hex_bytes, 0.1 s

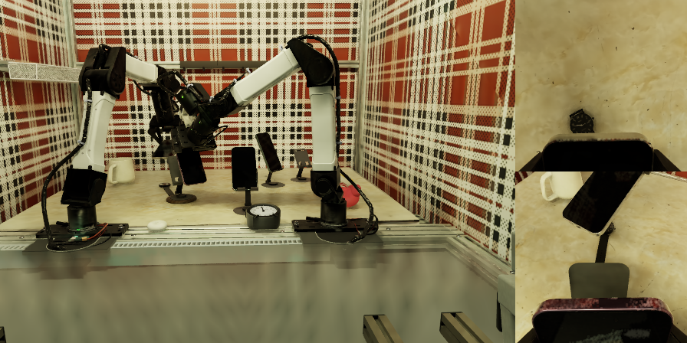R -212 170 1129, -46 54 70, 84 2 54, 72. L -308 173 1345, 4 89 45, 100 -1 -5, 71. Camera 338, 0 21 98, 100 1 0

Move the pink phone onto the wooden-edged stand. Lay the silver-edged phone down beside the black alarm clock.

88B7FC8698038188035FD800800800800800800612
